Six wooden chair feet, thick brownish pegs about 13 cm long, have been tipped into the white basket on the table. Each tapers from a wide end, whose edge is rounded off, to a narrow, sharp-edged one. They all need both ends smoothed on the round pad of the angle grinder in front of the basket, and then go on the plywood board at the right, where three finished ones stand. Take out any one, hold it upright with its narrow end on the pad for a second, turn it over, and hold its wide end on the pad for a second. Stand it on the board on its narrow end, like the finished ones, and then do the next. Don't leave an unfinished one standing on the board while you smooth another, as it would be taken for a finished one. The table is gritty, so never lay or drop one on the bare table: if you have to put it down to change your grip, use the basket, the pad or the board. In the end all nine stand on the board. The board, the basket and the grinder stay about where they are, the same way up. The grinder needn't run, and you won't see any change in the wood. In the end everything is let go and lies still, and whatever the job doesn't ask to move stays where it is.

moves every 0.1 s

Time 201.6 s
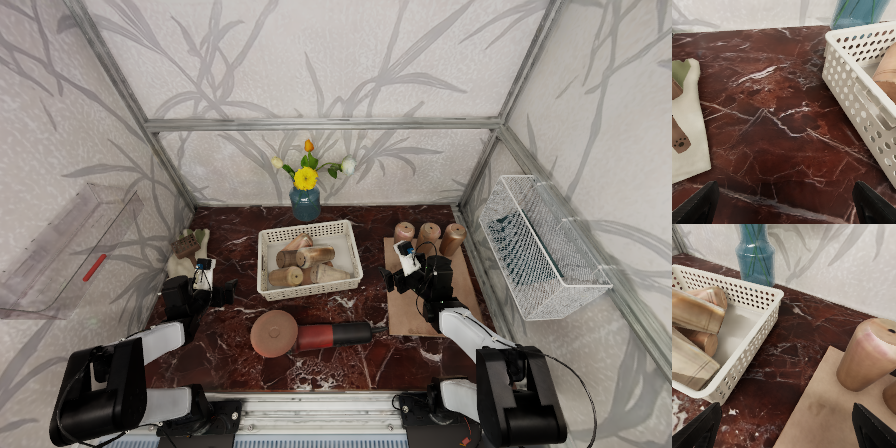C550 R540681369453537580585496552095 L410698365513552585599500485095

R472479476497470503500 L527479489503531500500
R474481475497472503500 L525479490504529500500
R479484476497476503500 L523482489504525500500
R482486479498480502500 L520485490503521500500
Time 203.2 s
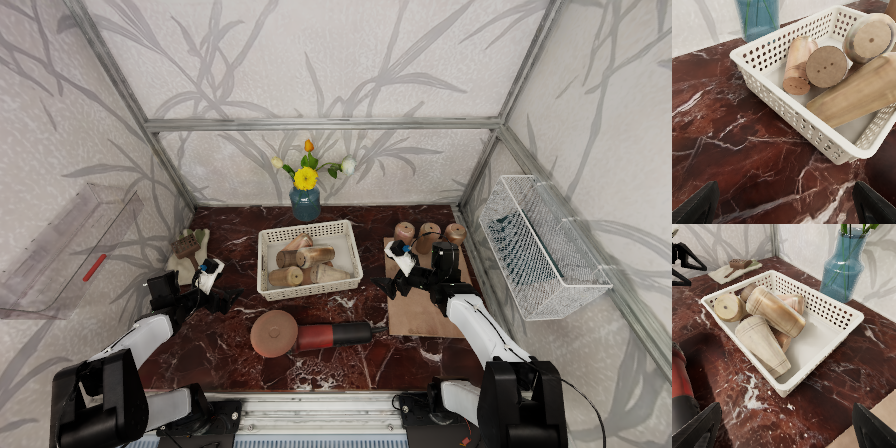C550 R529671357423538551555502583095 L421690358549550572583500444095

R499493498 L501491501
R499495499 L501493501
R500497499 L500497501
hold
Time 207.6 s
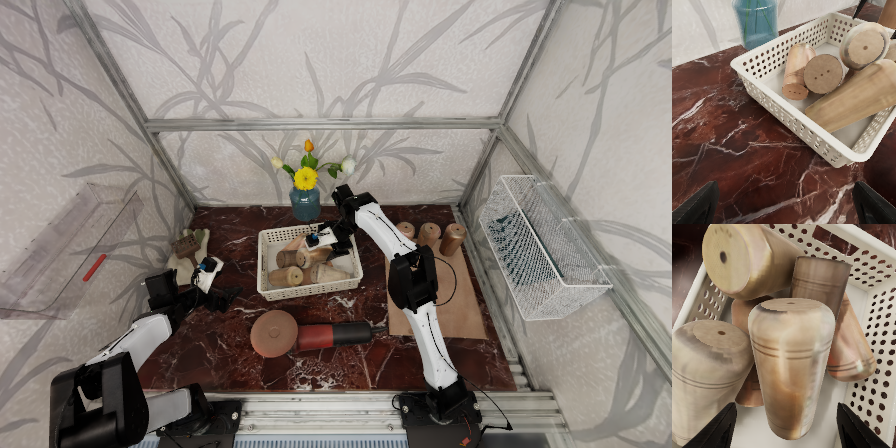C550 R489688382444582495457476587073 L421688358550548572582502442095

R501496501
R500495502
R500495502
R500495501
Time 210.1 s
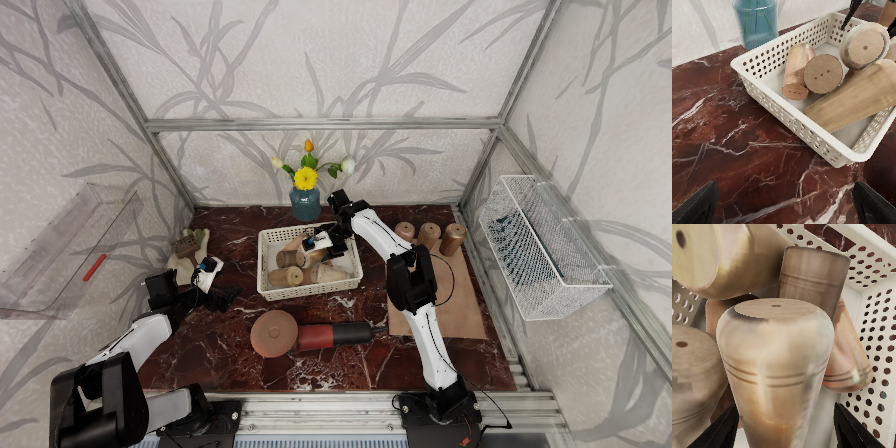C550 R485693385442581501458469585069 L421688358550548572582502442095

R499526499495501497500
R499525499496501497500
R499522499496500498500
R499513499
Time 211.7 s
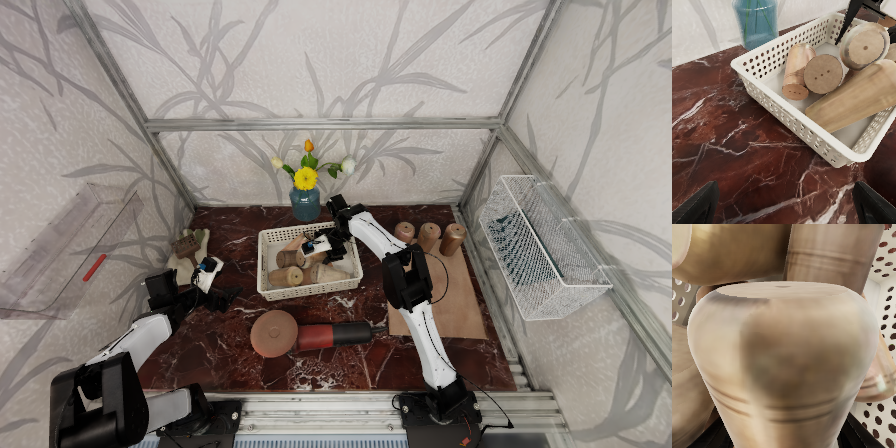C550 R485700385444583498458473587064 L421688358550548572582502443095

R500499499500500500460
R499499500501500500460
R499499500501500500460
R499479502501500500460
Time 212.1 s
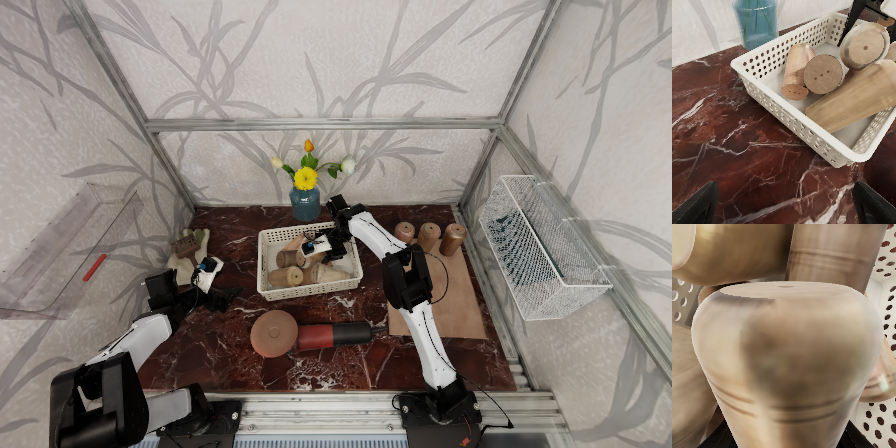C550 R485700385444583498458474587059 L421688358550548572582502443095

R498459504
R501440504500501504490
R505427502500502509490
R504425489496502515490
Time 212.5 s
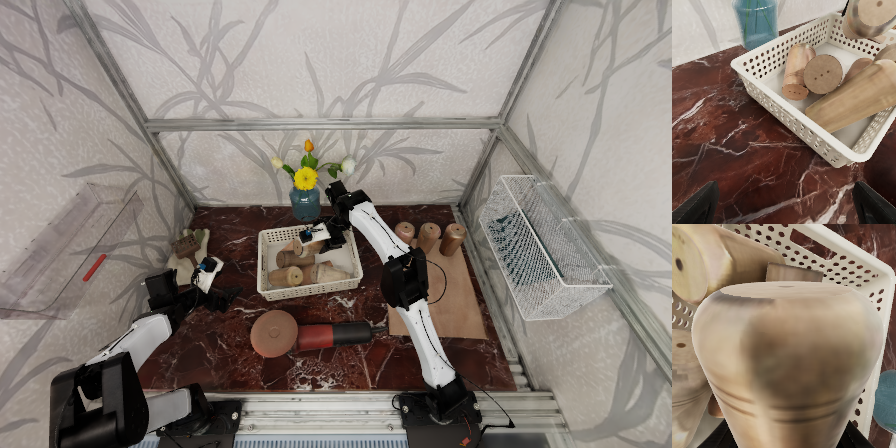C550 R484685387441581499459471586059 L421688358550548572582502443095

R500427479491500521490
R488433466489497524490
R476425456490493527490
R477430465496494523490
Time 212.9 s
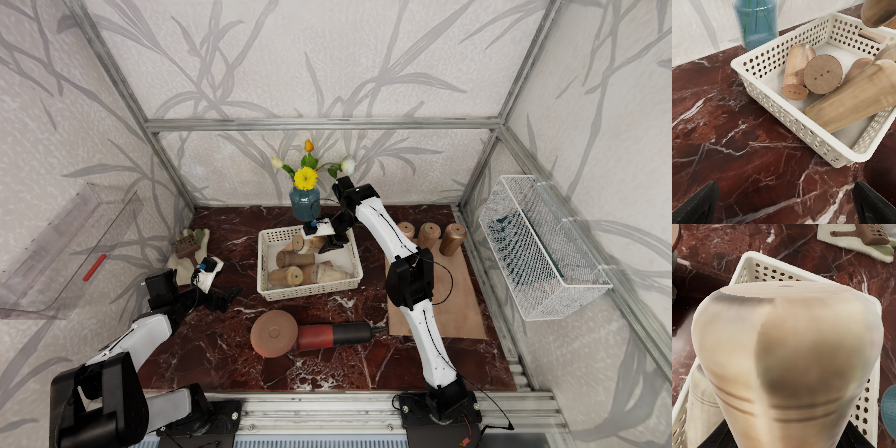C550 R483675379431571488462478590059 L421688358550548572582502443095

R473435465497492523490
R471446463496491521490
R472454462494490520490
R471456459494489520490
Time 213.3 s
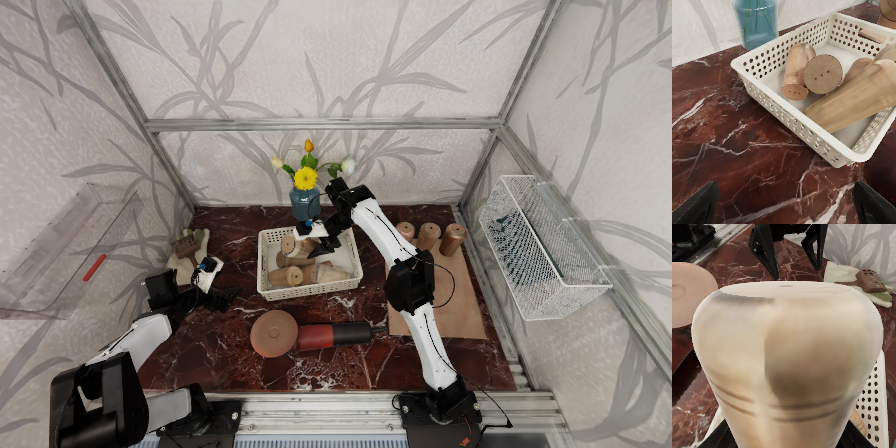C550 R475668369424560476457481588059 L421688358550548572582502443095

R471454457494489520490
R474453458494490520490
R476452457493489520490
R478454455492489520490
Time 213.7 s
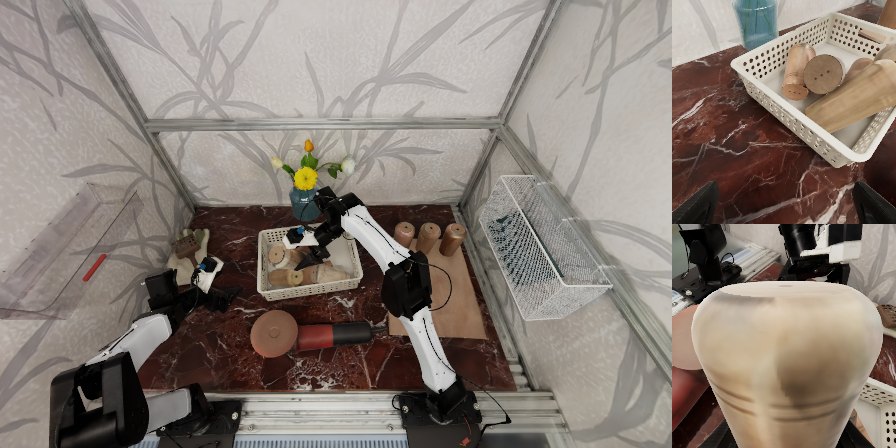C550 R467666357421549462450485585059 L421688358550548572582502443095

R481457457492489519490
R485462453490489518490
R487464452490489518490
R490465453490490518490
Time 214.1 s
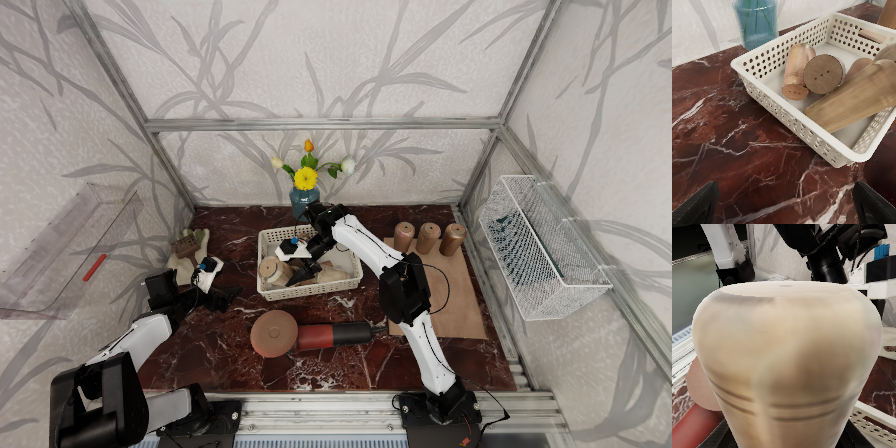C550 R463666344423537448442494581059 L421688358550548572582502443095

R492467453490490518490
R495469455489491518490
R497471459489492517490
R498470470492494516490
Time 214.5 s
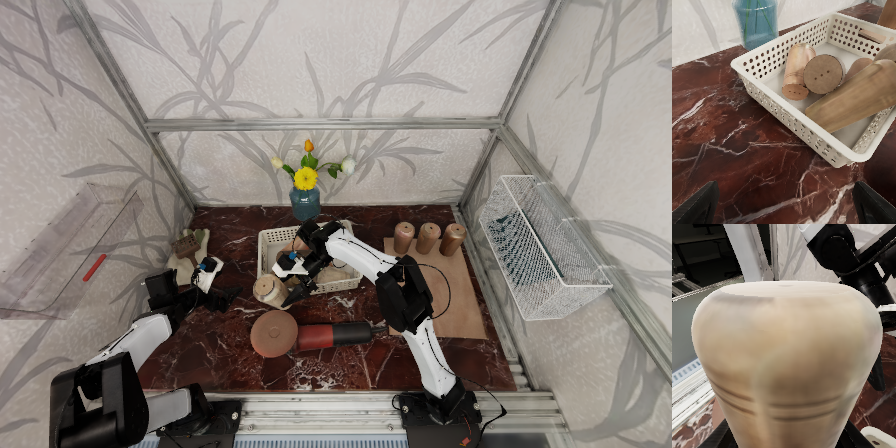C550 R461668331426525438436501577059 L421688358550548572582502443095

R498471477494495515490
R499473482495496514490
R501475482495497513490
R501477483496497512490
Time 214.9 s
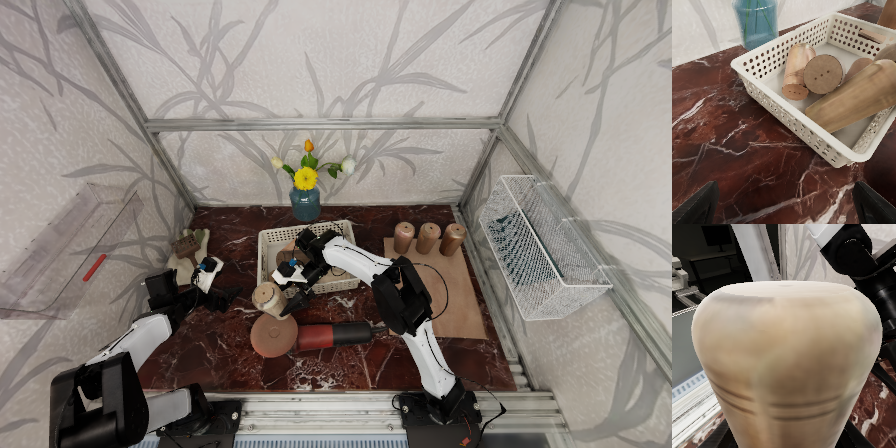C550 R461670326427519434433505574059 L421688358550548572582502443095

R501476486498497512490
R500472489498498512490
R500473489498498512490
R501476489497498511490
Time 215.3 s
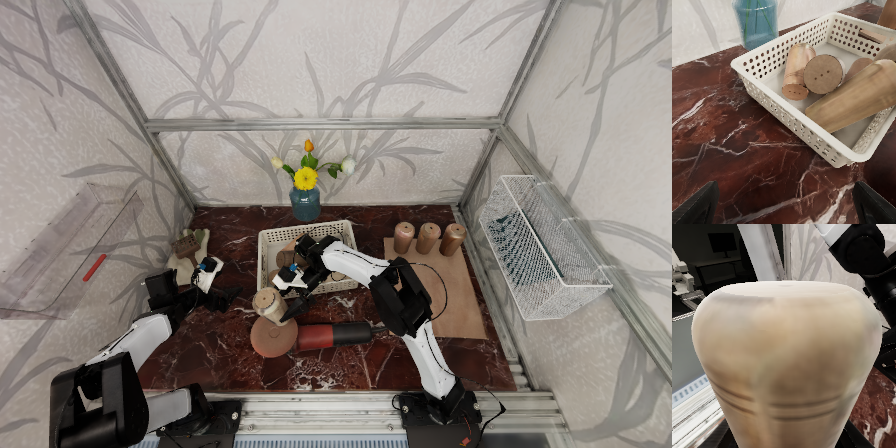C550 R460672323428516432432506573059 L421688358550548572582502443095

R500475489497498511490
R500473491498498511490
R501473493498499510490
R501472495499499510490
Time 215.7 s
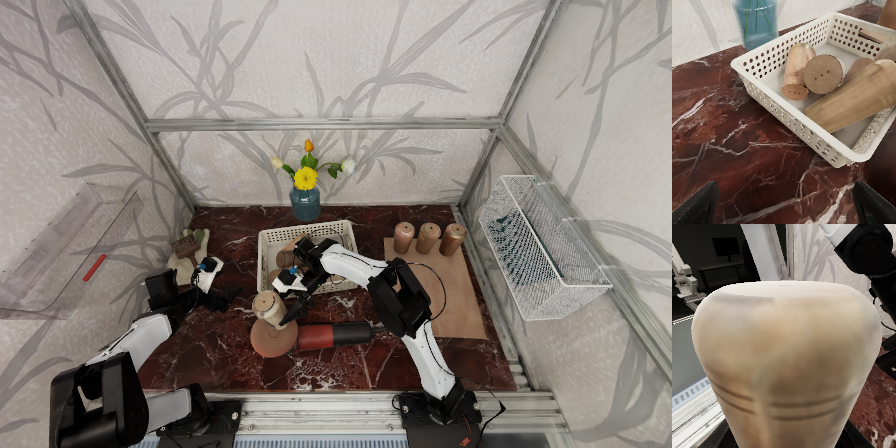C550 R460673322429514431431506572059 L421688358550548572582502443095

R502472496499499509490
R502471496499500509490
R501471496499500509490
R501473497500500508490
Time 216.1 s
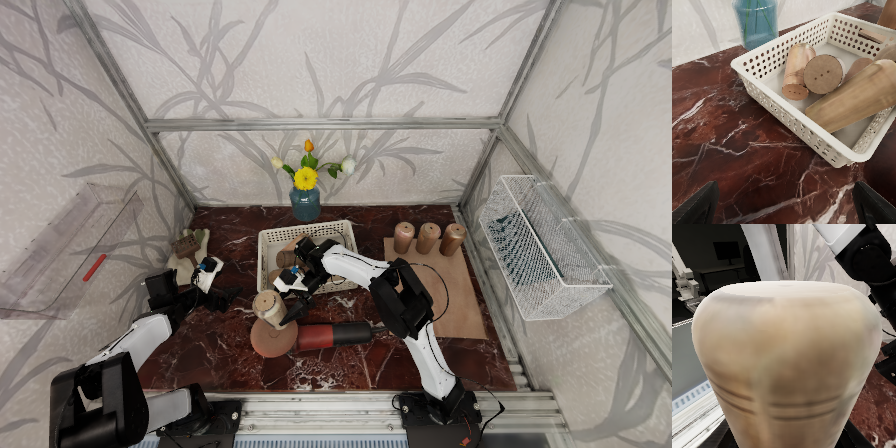C550 R461670321428511431431504572059 L421688358550548572582502443095

R500478498500499507490
R500489499499499503490
hold
R500504500
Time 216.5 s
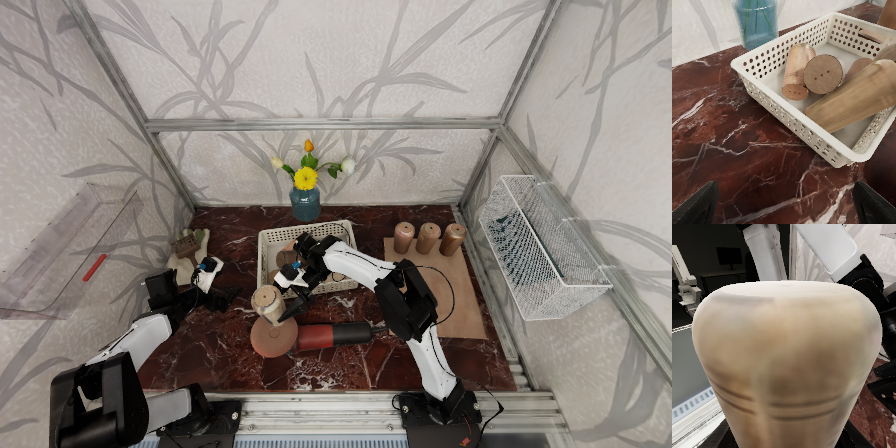C550 R461664321428507431431500572059 L421688358550548572582502443095

R499506500
R499506500
R499506501
R499506501
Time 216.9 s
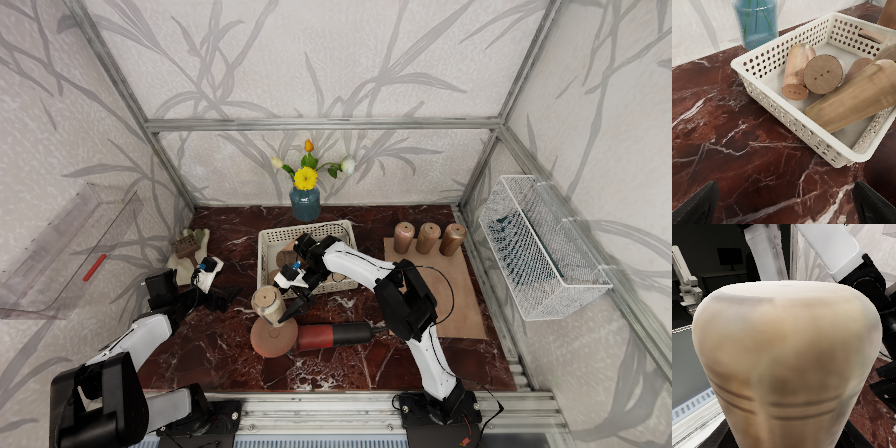C550 R461664320428507431430500572059 L421688358550548572582502443095

R499506502
R499503501
hold
hold
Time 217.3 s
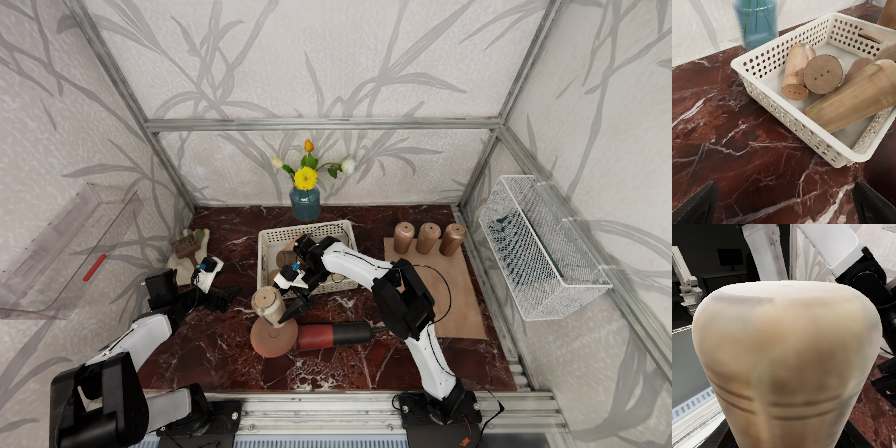C550 R461666321429507430430502572059 L421688358550548572582502443095

hold
R501512500
R501523500
R502531500
R502534500
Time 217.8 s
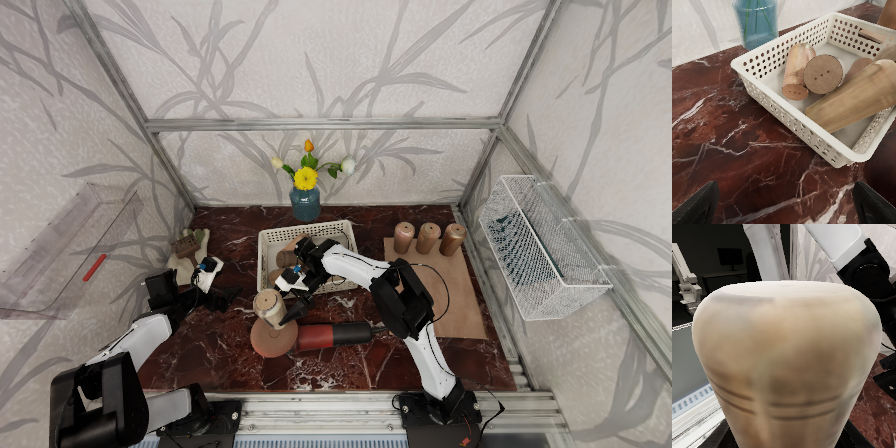C550 R461670320429507430430501572059 L421688358550548572582502443095

R502530500
R502524500
R502520500
R502517500
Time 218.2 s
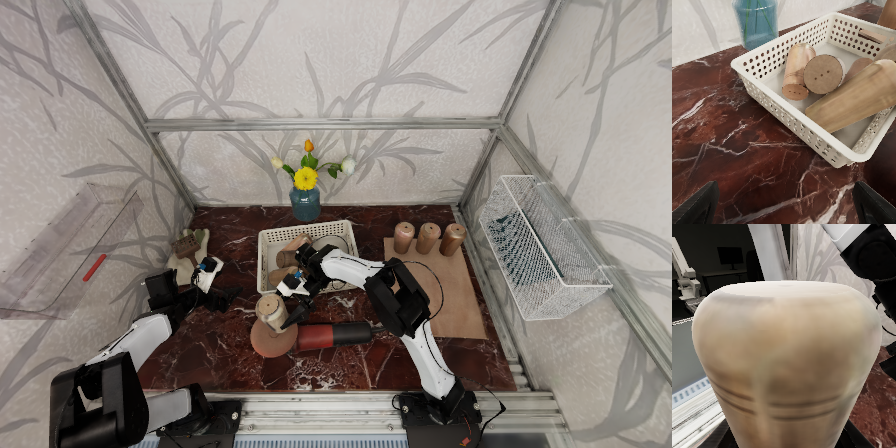C550 R461675320429507430430501572059 L421688358550548572582502443095

R502517500
R502518500
R502517500
R503517499
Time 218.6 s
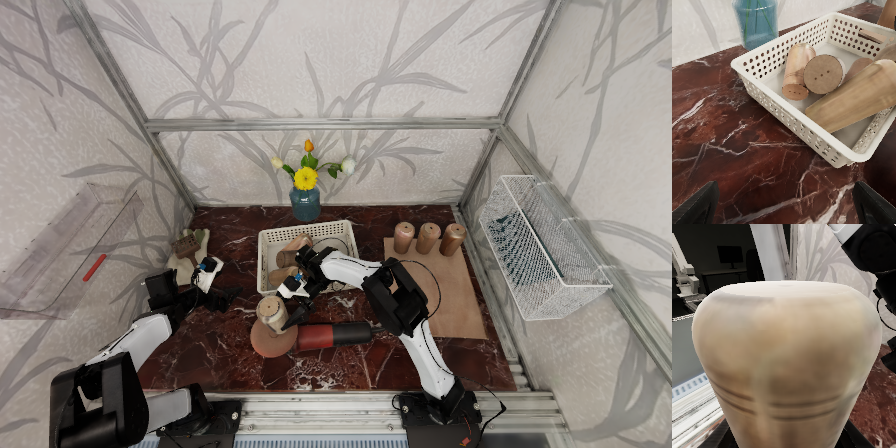C550 R460678321429507430430500572059 L421688358550548572582502443095

R503515499
R503515499
R503515499
R503515499
R503515499
R503515499500501497490
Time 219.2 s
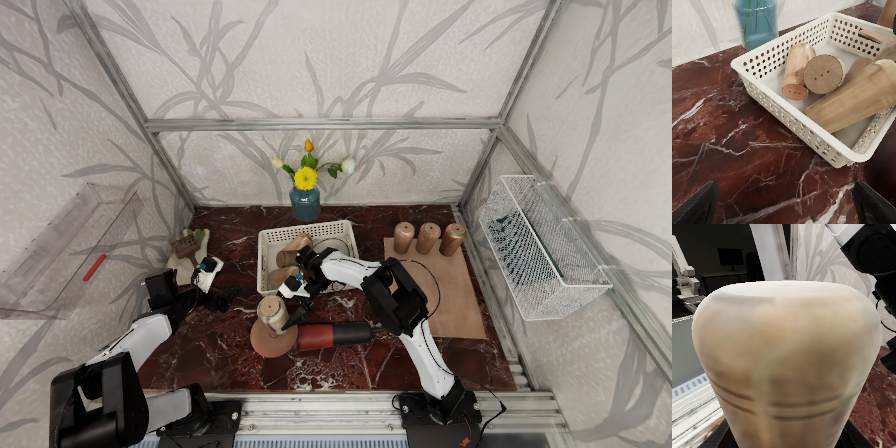C550 R461678321428505430430499572059 L421688358550548572582502443095

R503515499500501497490
R502514499501501496490
R501513498502501493490
R500513498503501492490
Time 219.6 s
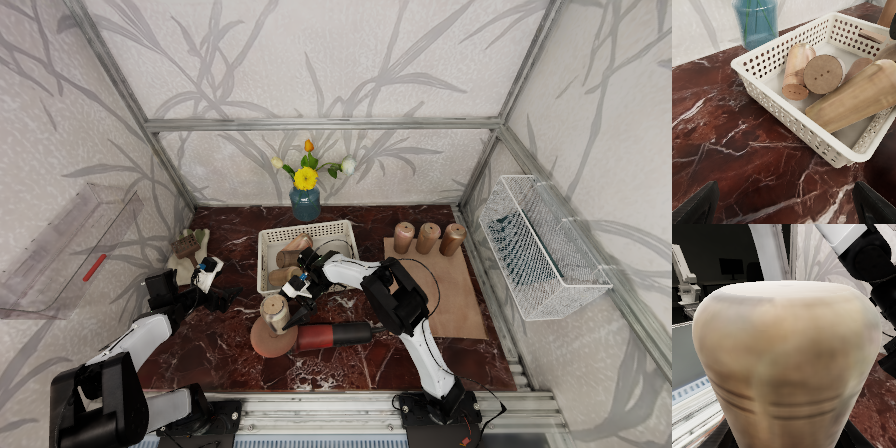C550 R461678321428499431431498572059 L421688358550548572582502443095

R500513498504500492490
R500512498503500492490
R500512498503500492490
R501512498503500493490
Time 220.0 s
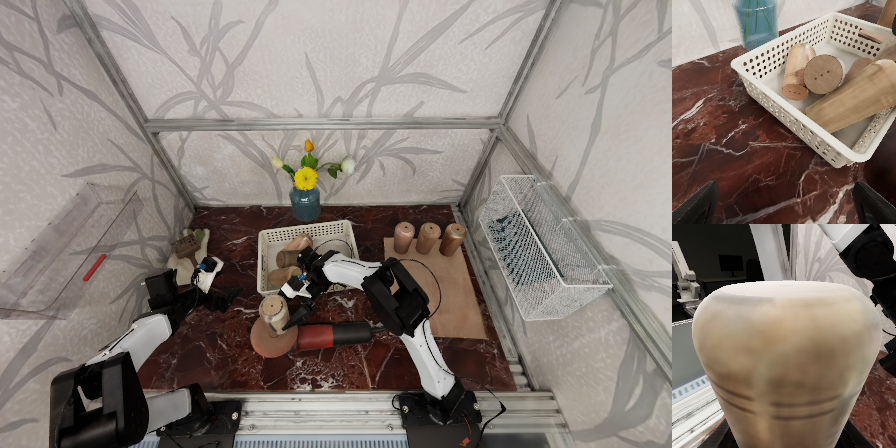C550 R461678321428502431431498572059 L421688358550548572582502443095

R501512498502500494490
R501512498502500494490
R501512499501501495490
R501511499501501495490
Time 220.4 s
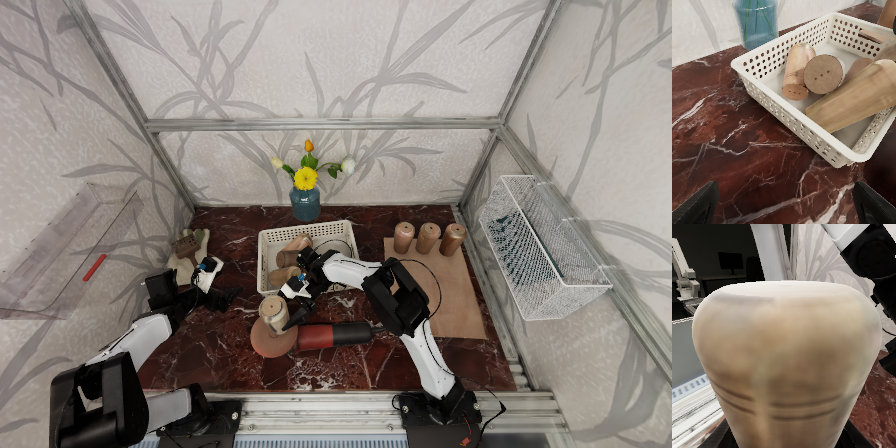C550 R461678321428503431431498572059 L421688358550548572582502443095

R501511499501501495490
R501511500500501494490
R501512500500501495490
R501512500500500495490
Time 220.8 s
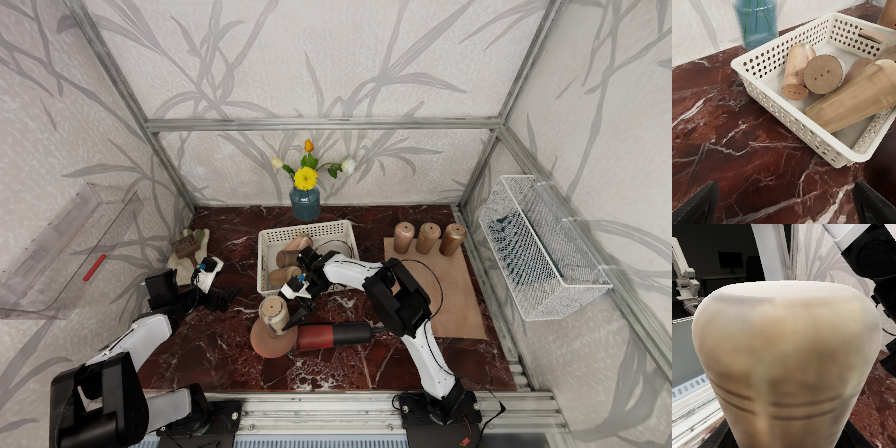C550 R461678320428503431431498572059 L421688358550548572582502443095

R501512500500500495490
R501511500500500495490
R501512501499501496490
R501511501498501496490
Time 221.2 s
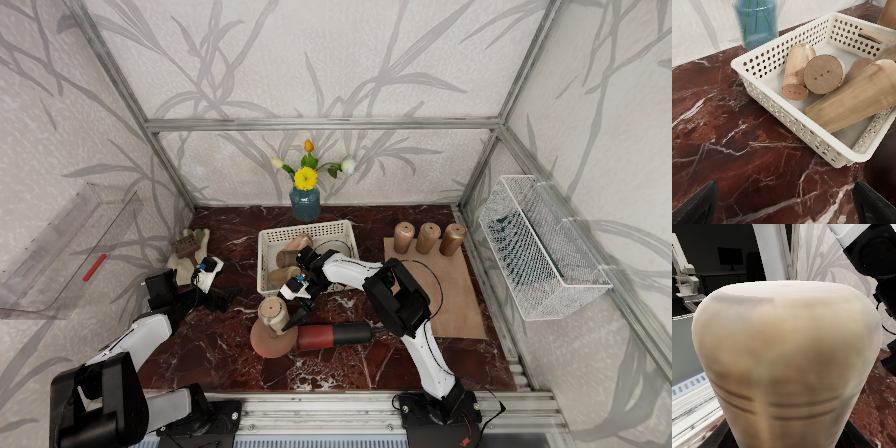C550 R461678320428504431430497572059 L421688358550548572582502443095

R501511501498501496490
R501511501499501496490
R501511500500501496490
R501511500500500496490
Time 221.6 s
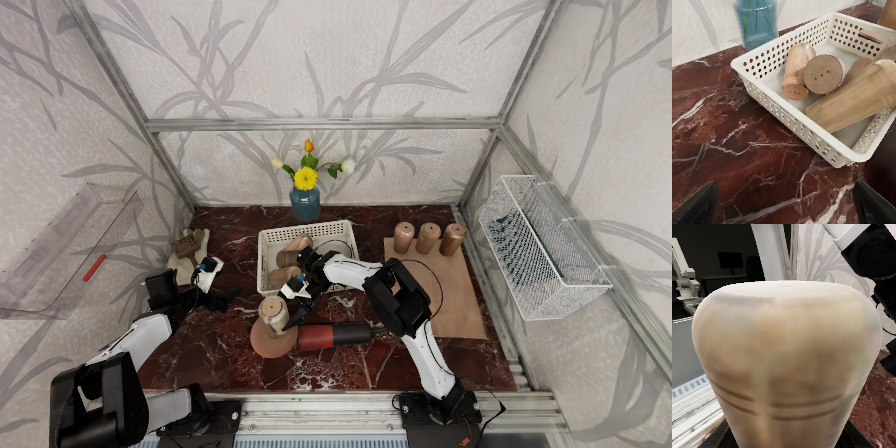C550 R461678320428503431431498572059 L421688358550548572582502443095

R502489501500501495490
R503467502500501495490
R503446502500501496490
R503425502
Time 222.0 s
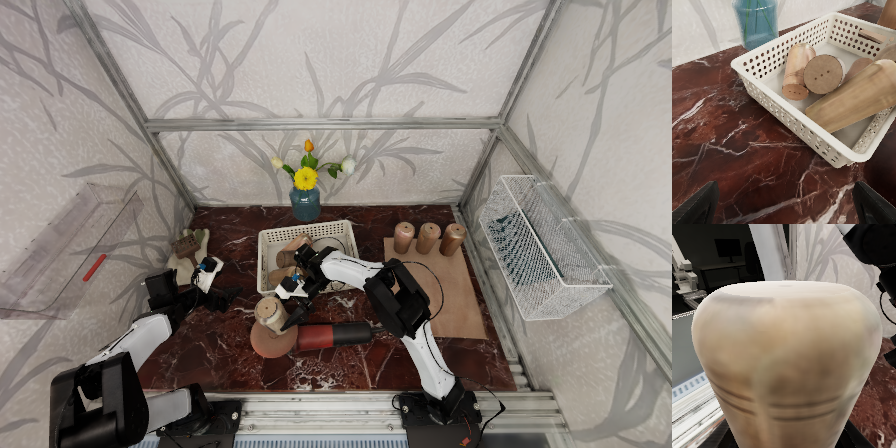C550 R460678320429514431431505572059 L421688358550548572582502443095

R504428500498501505490
R502407500497500512490
R501413500498500517490
R500419501498500520490
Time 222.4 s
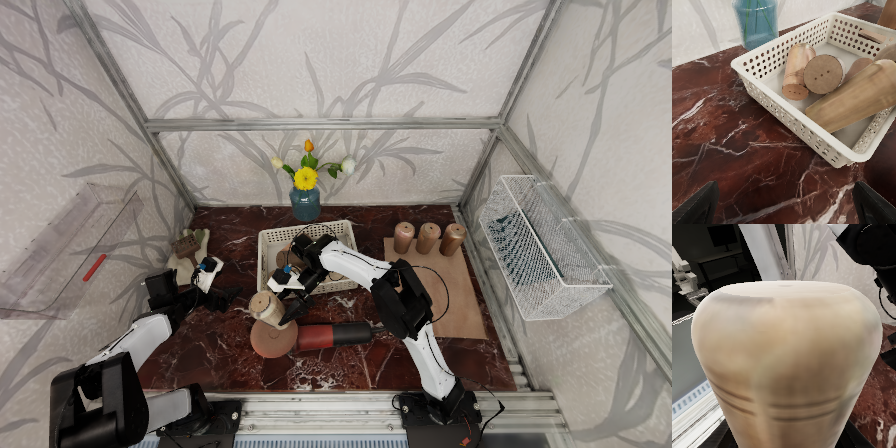C550 R460670321431522431432512572059 L421688358550548572582502443095

R502412499497500521490
R501419499497500521490
R500421501499500522490
R501430499482503506490
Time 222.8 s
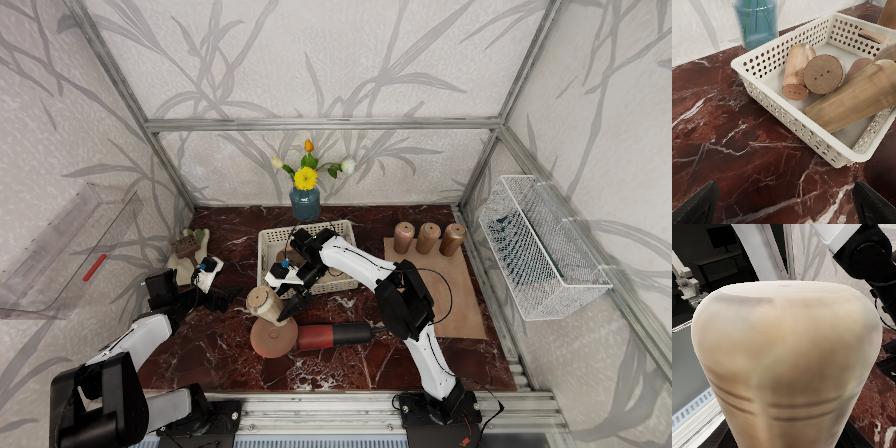C550 R460664321431522432433516573059 L421688358550548572582502443095

R501436499465507490490
R500439500451510477490
R500444501443513469490
R499444501440514466490
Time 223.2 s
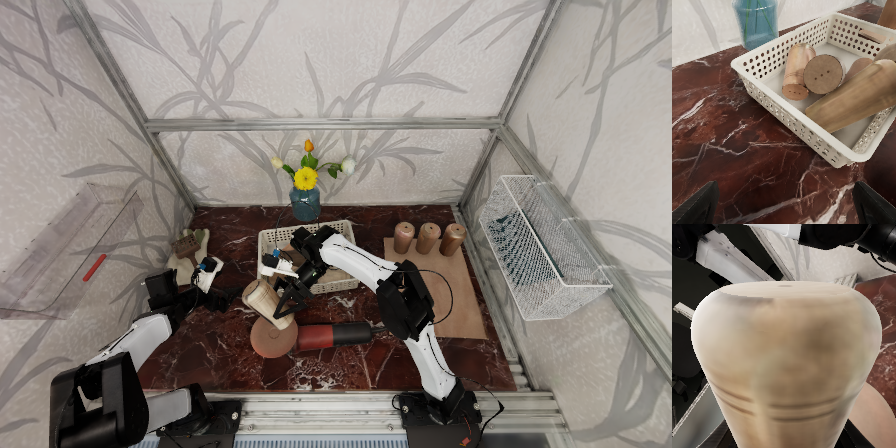C550 R460661321430523432460567563059 L421688358550548572582502443095

R498445502439514464490
R499444502439514465490
R499443502439514465490
R497444503439514464490
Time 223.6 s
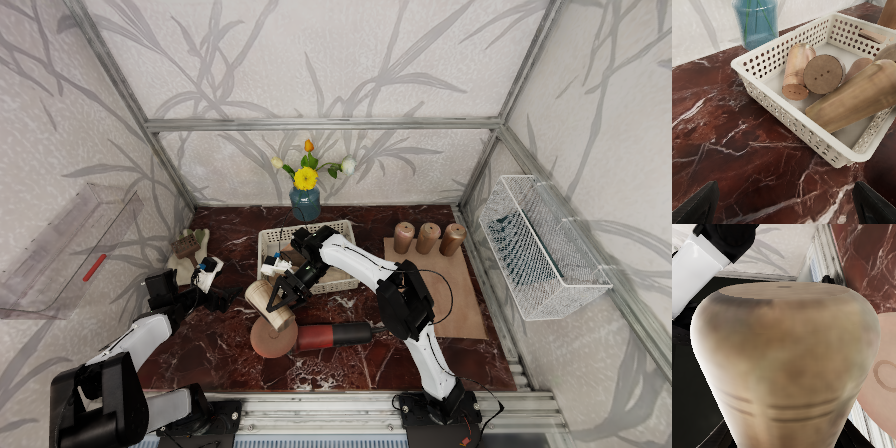C550 R459661321430524433518597516059 L421688358550548572582502443095

R497444503439514464490
R496445504439515464490
R496449504438515463490
R496452504438515463490
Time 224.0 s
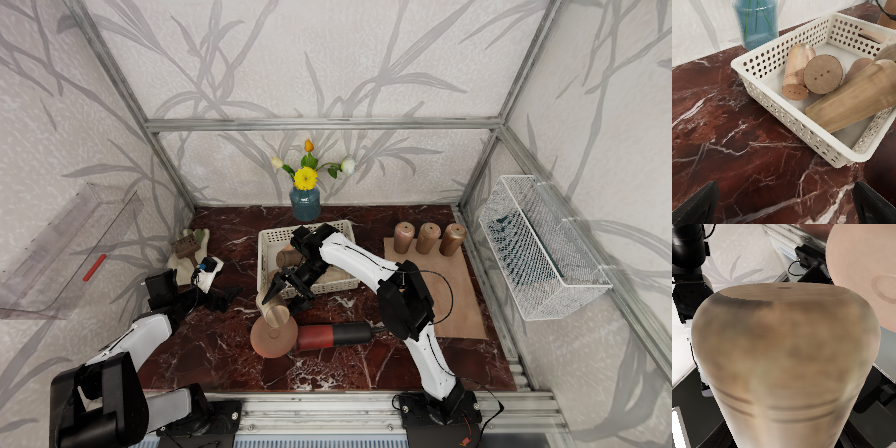C550 R459661323430526433564565459059 L421688358550548572582502443095

R497451504438515463490
R497451504445513470490
R497451504452512478490
R496460503467508492490
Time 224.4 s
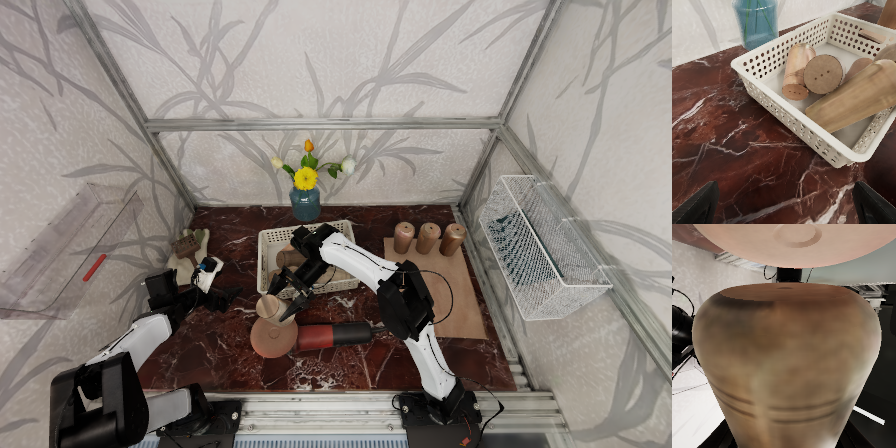C550 R459663323431527432571503429059 L421688358550548572582502443095

R495467503479505505490
R496468502489502514490
R495466503494501519490
R494463503497501522490
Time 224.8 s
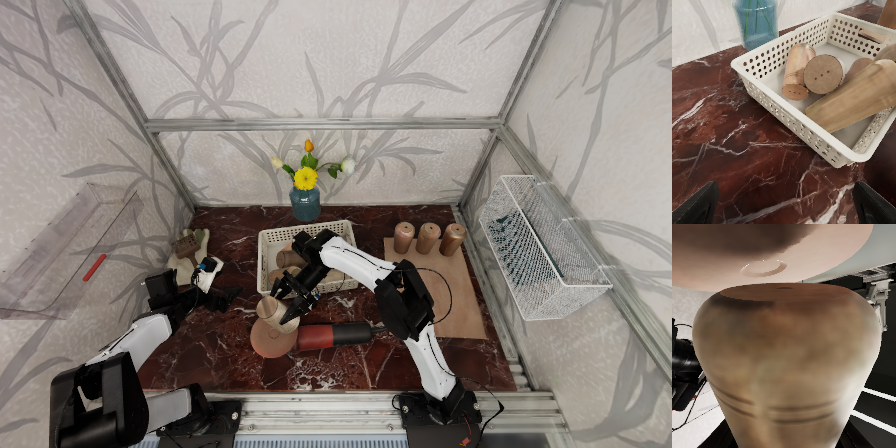C550 R459668323431527432567488427059 L421688358550548572582502443095

R494465503497501522490
R495463502497500522490
R494456503499500524490
R494459502500499524490
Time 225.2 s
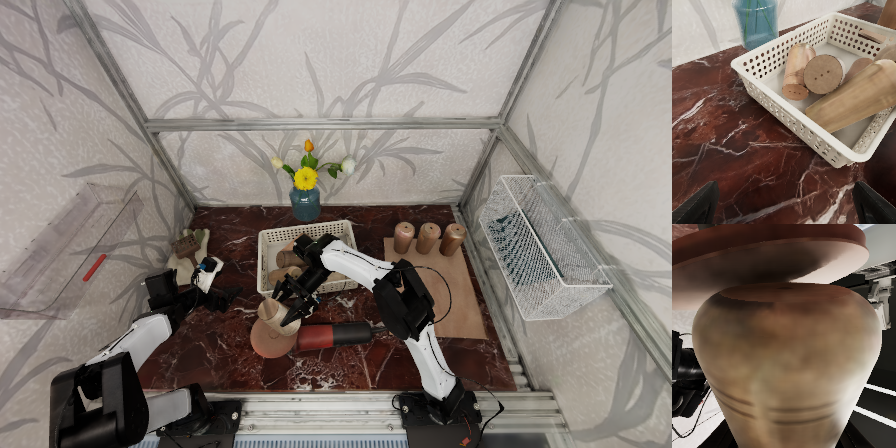C550 R459671323431525433566485426059 L421688358550548572582502443095

R494462502500499524490
R494462501501499523490
R494462501501499523490
R493462501501499523490
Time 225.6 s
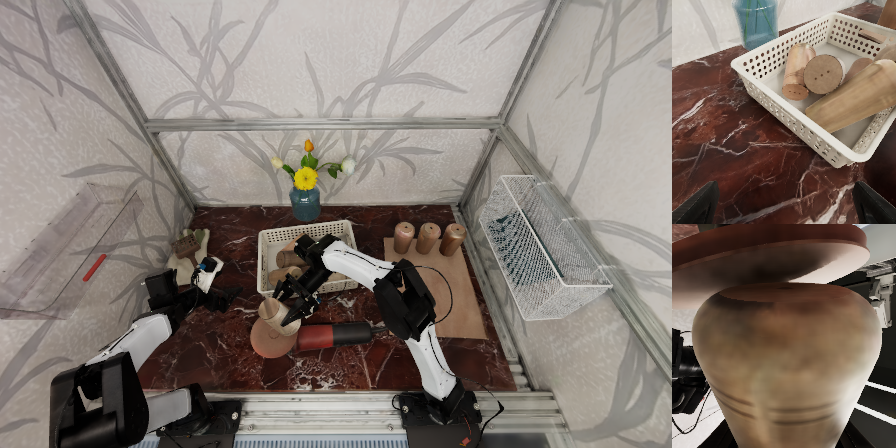C550 R460671323430524433566485426059 L421688358550548572582502443095

R493462501502498522490
R493462501502498522490
R493462501502498522490
R493463502500499520490
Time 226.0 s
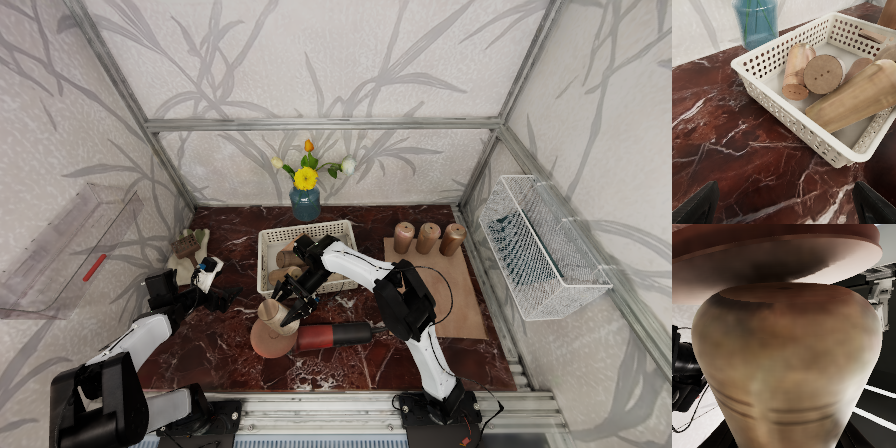C550 R459671323430524433567490427059 L421688358550548572582502443095

R495464502498499518490
R498465502496500516490
R500467500494499513490
R501473499493499510490
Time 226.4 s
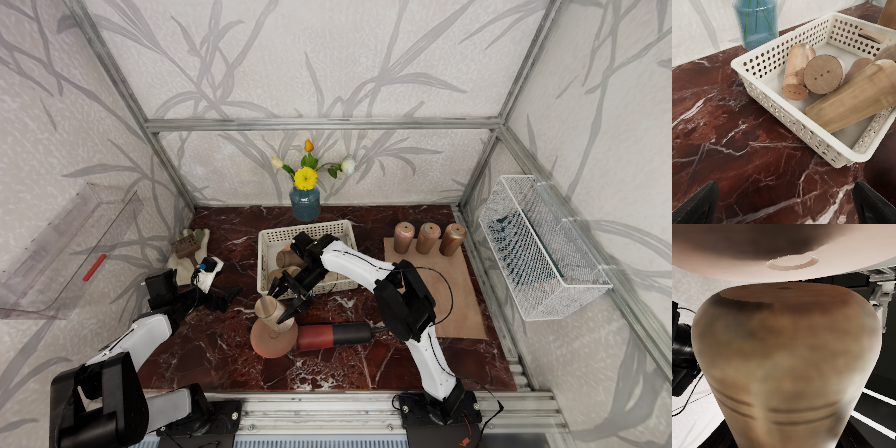C550 R457666323428519433568499427059 L421688358550548572582502443095

R502477497493499508490
R502485497493500505490
R502492497495500502490
R502495498496500501490
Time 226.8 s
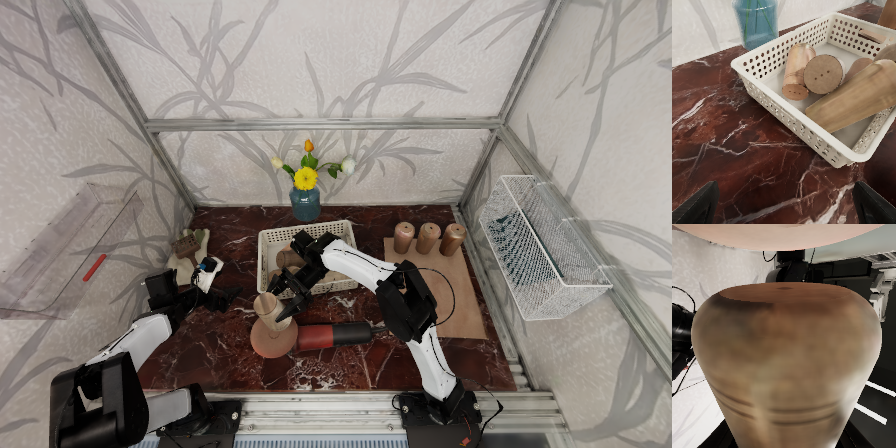C550 R457662323428512432569500427059 L421688358550548572582502443095

R501497500
hold
hold
hold
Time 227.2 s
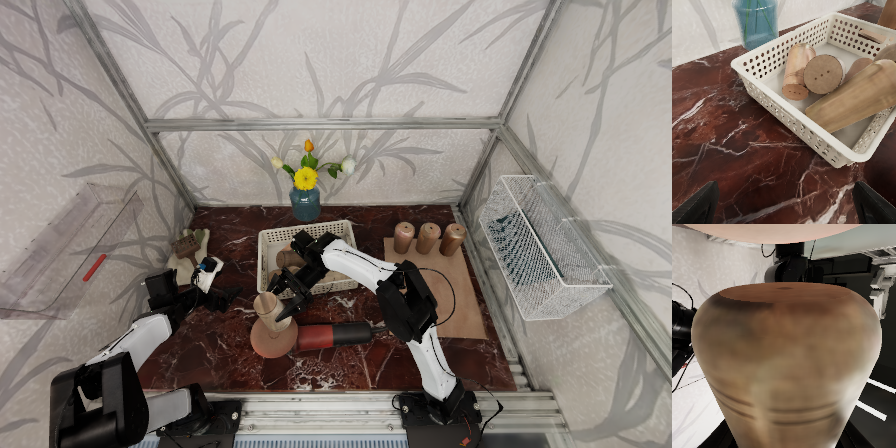C550 R457661322428511431569499428059 L421688358550548572582502443095

hold
R500512501
R500520501
R500527501
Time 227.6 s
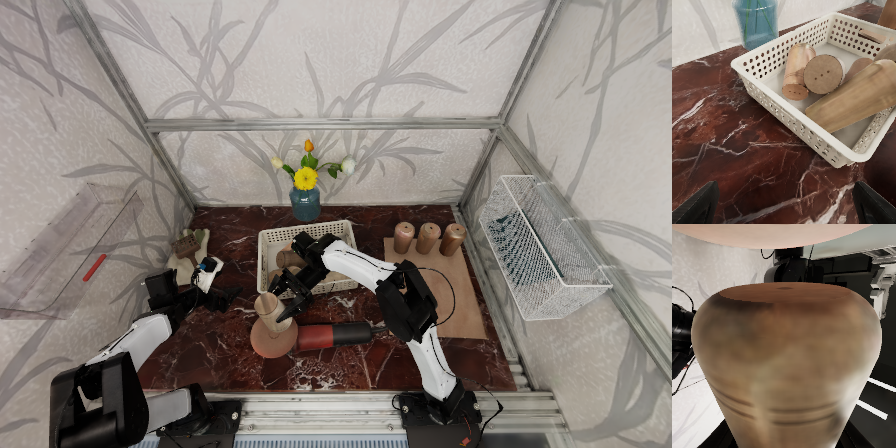C550 R458663322428511431569498427059 L421688358550548572582502443095

R499528501
R498527502
R498526502
R498524502
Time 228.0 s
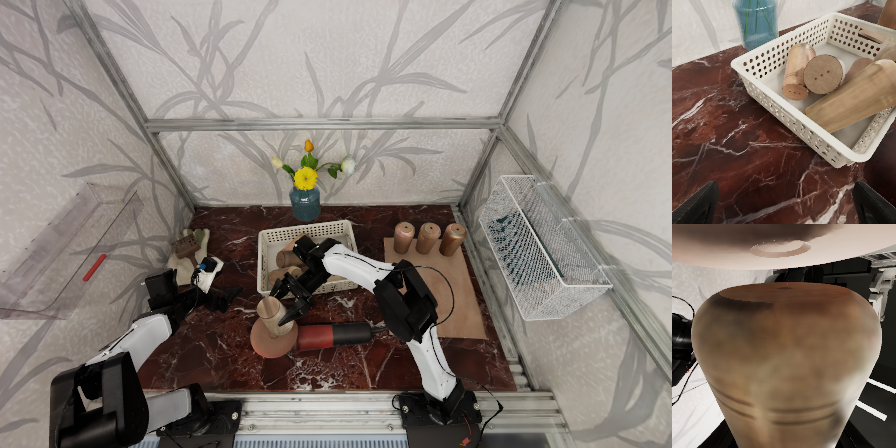C550 R458667322428511432569499427059 L421688358550548572582502443095

R497524502
R497524503
R497525503
R498525502
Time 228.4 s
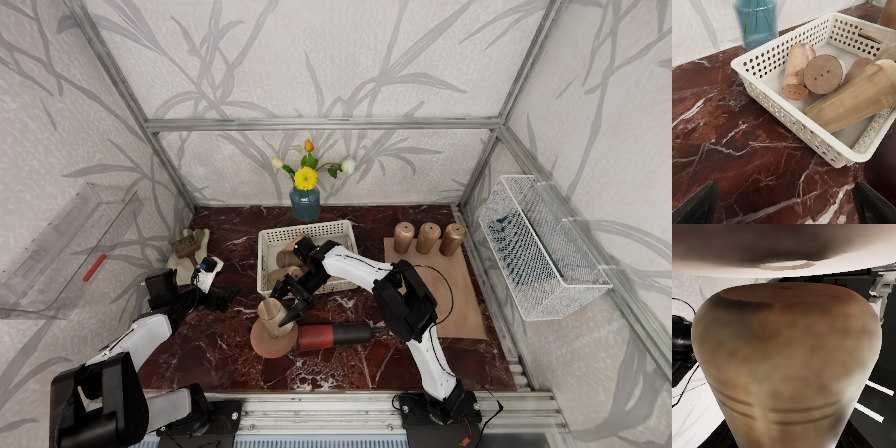C550 R458669322428511432569501427059 L421688358550548572582502443095

R498526502
R498523501
R498521502
R498519502
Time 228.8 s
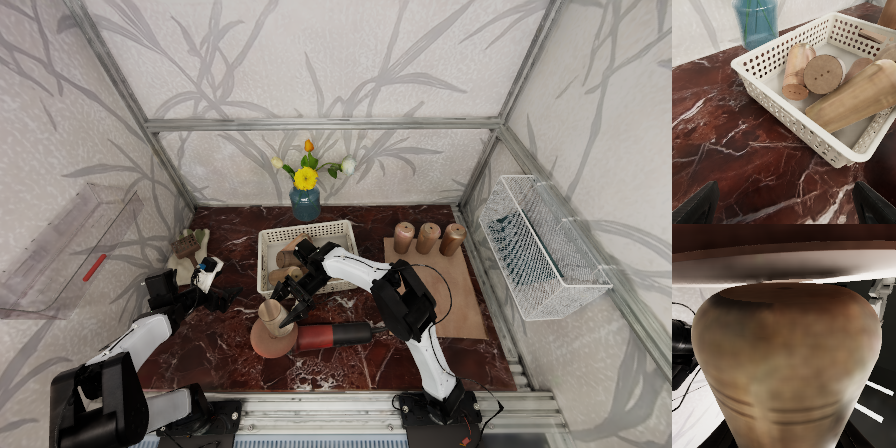C550 R458670322428511432569501427059 L421688358550548572582502443095

R498518502
R498518502
R498518502
R498517501
